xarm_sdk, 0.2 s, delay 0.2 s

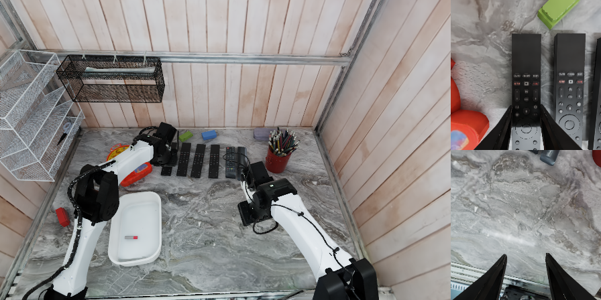R 270 -202 134, 24 8 -97, 34 -94 0, 60. L 550 130 23, 42 0 -91, 0 -100 0, 41. Camera -86 -97 879, 64 -1 -77, 2 -100 3
right.set_servo_cartesian([269.7, -201.6, 134.2, 179.8, -15.0, 20.0])
right.set_gripper_position(541)
left.set_servo_cartesian([550.5, 130.1, 23.4, -179.9, -24.6, 0.1])
left.set_gripper_position(366)

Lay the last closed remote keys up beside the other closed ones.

right.set_gripper_position(540)
left.set_servo_cartesian([551.0, 130.7, 22.0, -179.5, -24.3, 0.3])
left.set_gripper_position(250)
